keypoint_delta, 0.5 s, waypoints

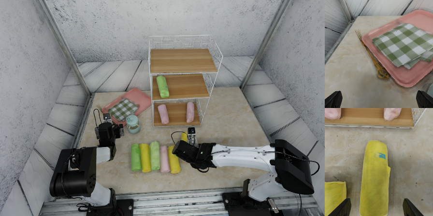R 137 742 362, 2 74 67, 100 -4 2, 66. L -298 745 494, -26 44 86, 97 10 24, 93. Camera 830, 0 76 64, 100 0 0

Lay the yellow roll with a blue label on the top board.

R498500507500497503491501502 L500500500
